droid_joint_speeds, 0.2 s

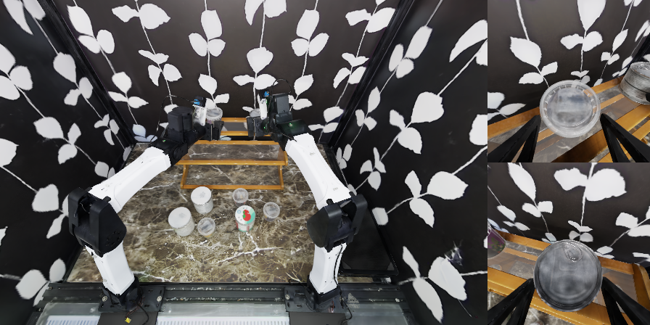R joints 21 112 119 -39 2 1, 531 -128 333, 82 24 -52, 28 -96 0, 92. L joints -25 110 101 -6 -1 0, 541 62 327, 88 -39 -27, -40 -92 1, 85. Camera -54 -59 797, 64 -1 -77, 0 -100 1

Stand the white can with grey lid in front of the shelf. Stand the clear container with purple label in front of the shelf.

[-0.01, 0.16, 0.20, -0.03, -0.01, 0.00, 0.00, 0.00, 0.16, 0.18, -0.02, 0.00, 0.00, 0.10]
